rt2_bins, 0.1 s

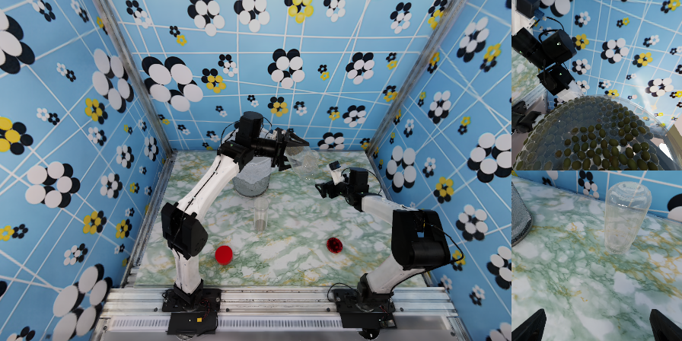R 446 -240 109, 74 37 -57, 44 -90 -1, 92. L 344 -65 404, -9 -99 -14, 15 -15 98, 74. Camera -118 77 881, 64 0 -77, 0 -100 0

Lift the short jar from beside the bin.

0 139 127 132 133 119 128 0 128 128 128 128 128 128 163
